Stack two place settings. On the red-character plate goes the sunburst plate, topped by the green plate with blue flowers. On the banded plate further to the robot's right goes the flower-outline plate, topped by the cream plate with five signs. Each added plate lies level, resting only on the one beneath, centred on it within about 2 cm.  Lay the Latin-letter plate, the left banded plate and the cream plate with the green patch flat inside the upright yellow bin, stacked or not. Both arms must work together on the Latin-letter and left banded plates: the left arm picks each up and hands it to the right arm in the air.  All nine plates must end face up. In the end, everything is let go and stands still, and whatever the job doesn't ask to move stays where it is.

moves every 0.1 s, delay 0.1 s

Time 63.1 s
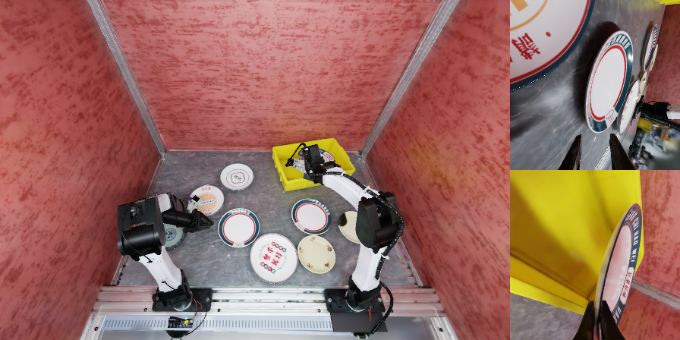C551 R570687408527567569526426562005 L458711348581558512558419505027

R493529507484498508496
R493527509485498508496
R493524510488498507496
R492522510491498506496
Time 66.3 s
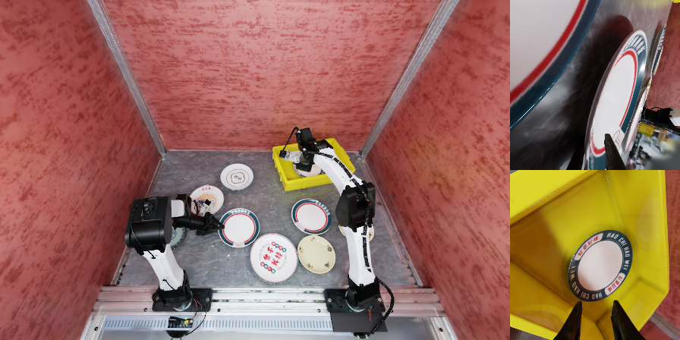C551 R557689415510584553525447581026 L469720349581557511557418507011

R461479473511484499500 L498499503502500501495
R463480471512484499509 L498497503501500502495
R464482469512484500509 L498494504500500501495
R465484466512484500505 L498492504
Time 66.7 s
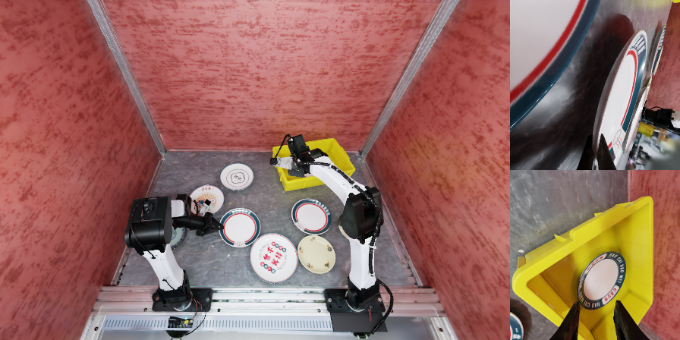C551 R545686406502579561513440579032 L469720349581557511557418507005

R467484465512484500500 L498487504499500501495
R469485464513484500500 L499483503498500501495
R471487462513484500500 L499479503
R474489460513484501508 L501471507
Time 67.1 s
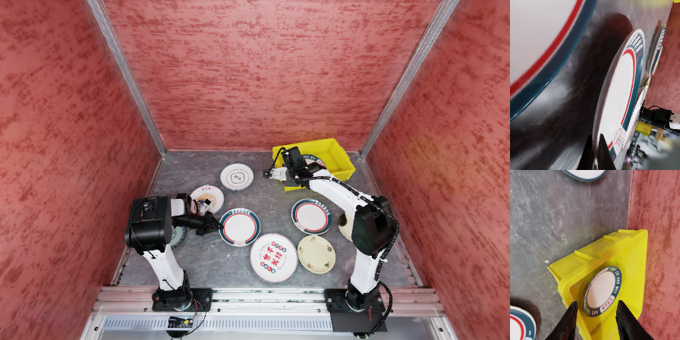C551 R536684395492574567501433574035 L469718349581557509557418509005

R476490459513485501508 L502464511500500500496
R478491459513485501505 L503459515
R484491472510489501500 L502468511
R487493472510489502505 L508473517501500499496
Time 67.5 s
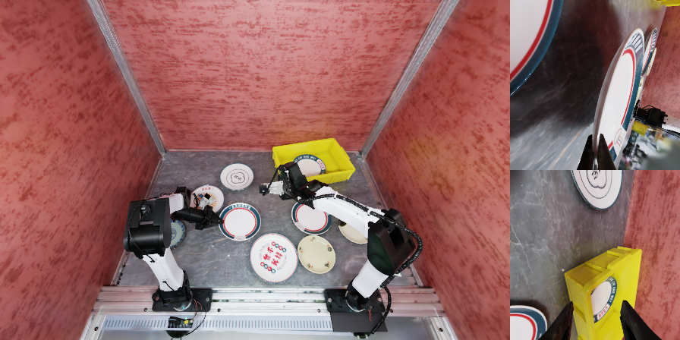C551 R529684382481567572491426567043 L470711352581558509557418509005

R489496468511489502505 L514476524501500498496
R489501456511487501500 L519474536503500498496
R488498464510488501500 L515479533503500498496
R491497467510489502500 L518482532501500497496
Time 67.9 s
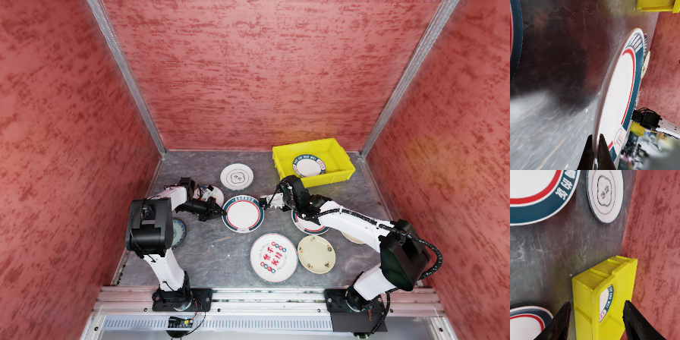C551 R526685371473562574485422560048 L474705359581558509557418506005

R495501466510489502500 L522482532501500496496
R497507458509488501500 L527479536501501496496
R496504466507490501500 L522480529502501496496
R496501477506492501506 L521481526502500496496
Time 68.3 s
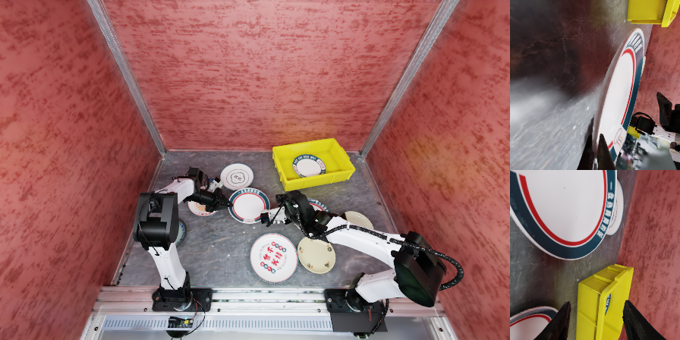C551 R525687360465557575479418553048 L480702368581557508557418506005

R498501484505495501506 L520483521501500496496
R500504484503495500500 L520483522501501496496
R501506484502495500500 L519483520502501496496
R501504486502496500500 L516483518502501496496
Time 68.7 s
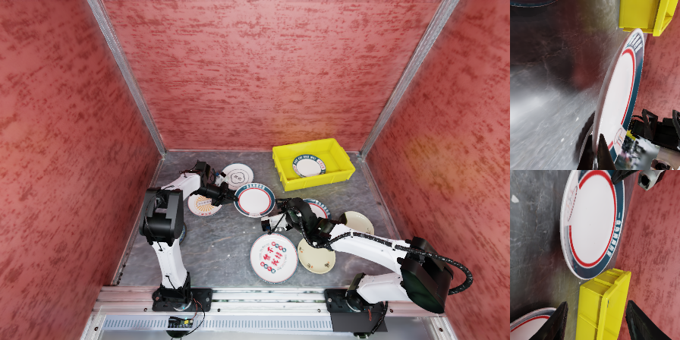C551 R524688356461554575478416550053 L486700373582557506557418507005

R500504487502496500500 L513484514502501496496
R499503488502496500500 L510486512503501496496
R499502491502497500500 L509486510502501496496
R499500493502497500500 L510486509502501496496
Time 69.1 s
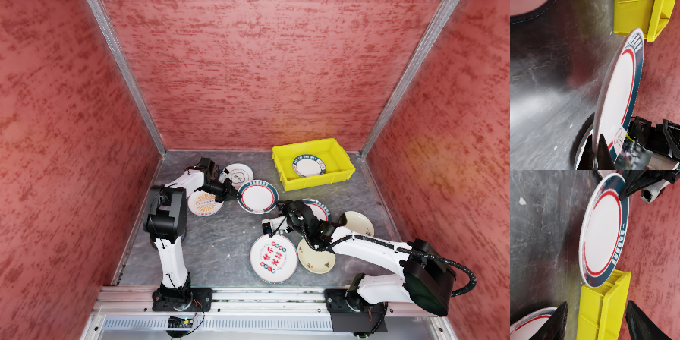C551 R525688355460554575478416549053 L489699375582557505556418507005

R499499494503497500500 L511485511502501496496
R499498494503497500500 L512485510502501496496
R499498494503497500500 L511485510502501496496
R499499494502498500500 L508486508503501496496
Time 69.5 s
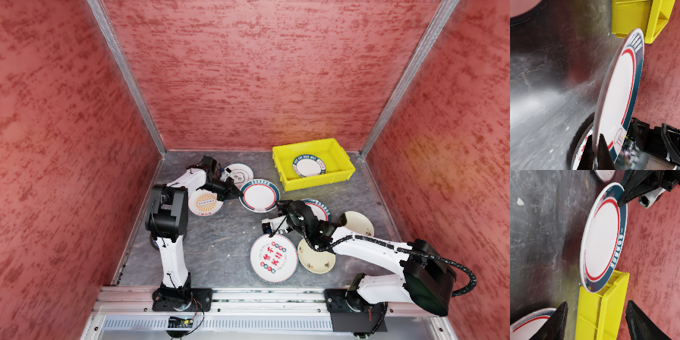C551 R524688355460553575478415548053 L491698376582557505556418507005

R499500494502498500500 L506487507503501496496
R500500494 L504488507503501496496
R499500493502498500500 L504488507503501496496
R499501493502497500500 L504488507503501496496
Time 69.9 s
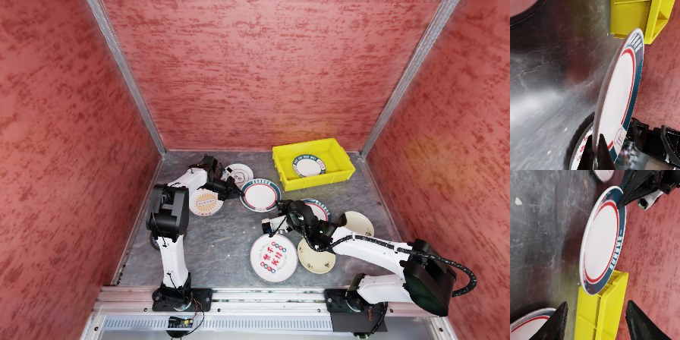C551 R524687355460552575478415547053 L492698377582557504556418508005

R500501494 L504487507503501496496
R501501497 L504488505503501496496
L503492503502501497496
L502496500
